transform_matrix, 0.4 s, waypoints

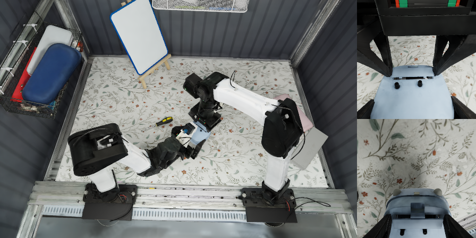R 258 -50 117, -4 1 -100, -68 -73 2, 62. L 220 -16 101, 72 -64 -28, -67 -75 -2, 88. Camera -169 45 885, 51 0 -86, 3 -100 1
right matrix: 0.734 -0.678 -0.038 0.258 -0.678 -0.735 0.011 -0.050 -0.036 0.017 -0.999 0.117; gripper: 0.062
left matrix: 0.194 -0.665 0.721 0.220 -0.199 -0.746 -0.635 -0.016 0.961 -0.020 -0.277 0.101; gripper: 0.088

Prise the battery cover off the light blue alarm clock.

right matrix: 0.734 -0.678 -0.043 0.257 -0.678 -0.735 0.017 -0.050 -0.043 0.017 -0.999 0.117; gripper: 0.052
left matrix: 0.193 -0.666 0.721 0.220 -0.196 -0.746 -0.637 -0.017 0.961 -0.018 -0.275 0.102; gripper: 0.047
